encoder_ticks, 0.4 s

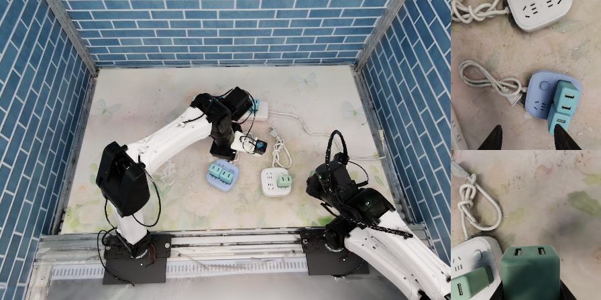R joints 32 29 25 -54 15 51, 163 -258 89, 57 4 -82, -33 -90 -28, 40. L joints -46 104 94 -67 8 62, 252 8 155, 5 -25 -97, -94 32 -13, 47. Camera -131 50 901, 46 -3 -89, -3 -100 1
2409,2373,2334,1432,2222,2634,40,1526,3236,3121,1282,2140,2756,47

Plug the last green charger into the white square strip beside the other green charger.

2362,2291,2274,1605,2199,2323,0,1547,3365,3331,1164,2303,2557,47
